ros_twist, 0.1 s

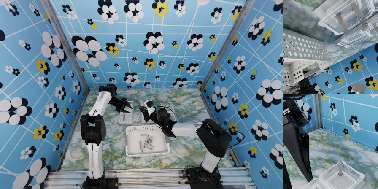R 391 32 202, 73 67 -10, 67 -74 -3, 11. L 402 112 176, -13 -73 -67, 79 -49 37, 31. Camera -74 84 878, 66 -7 -75, -10 -99 1

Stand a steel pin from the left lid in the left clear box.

right_twist: {linear: {x: 0.099, y: 0.084, z: -0.054}, angular: {x: -0.39, y: 0.41, z: -0.05}}
right_gripper: {position: 0.000}
left_twist: {linear: {x: -0.005, y: 0.118, z: -0.035}, angular: {x: 0.24, y: -0.43, z: -0.25}}
left_gripper: {position: 0.026}
